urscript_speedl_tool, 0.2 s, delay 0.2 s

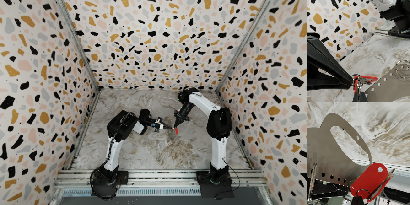R 159 726 418, -46 74 -49, 88 30 -37, 2. L 124 742 411, 95 0 -31, -25 56 -79, 2. Camera 874, 2 76 64, 100 -3 0

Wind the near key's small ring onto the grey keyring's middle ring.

speedl(in_tool([0.000, 0.000, 0.000, 0.00, 0.00, 0.00]), a=5) # right
rq_move(255) # right
speedl(in_tool([-0.001, -0.004, 0.001, 0.00, 0.00, 0.00]), a=5) # left
rq_move(255) # left
